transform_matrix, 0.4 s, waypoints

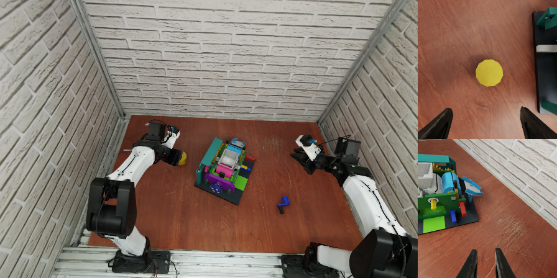R 358 -262 229, 66 55 -52, 72 -66 22, 22. L 398 239 128, 48 -22 -85, -40 -92 1, 78. Camera -111 93 905, 61 -2 -79, 2 -100 4
right matrix: 0.217 0.722 0.657 0.358 0.518 -0.656 0.549 -0.262 0.827 0.221 -0.516 0.229; gripper: 0.022
left matrix: 0.782 -0.400 0.478 0.398 -0.334 -0.916 -0.220 0.239 0.526 0.013 -0.850 0.128; gripper: 0.078

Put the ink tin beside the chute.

right matrix: 0.368 0.677 0.637 0.321 0.400 -0.734 0.549 -0.276 0.839 0.053 -0.541 0.244
left matrix: 0.806 -0.343 0.482 0.418 -0.297 -0.939 -0.171 0.225 0.512 -0.005 -0.859 0.086; gripper: 0.079
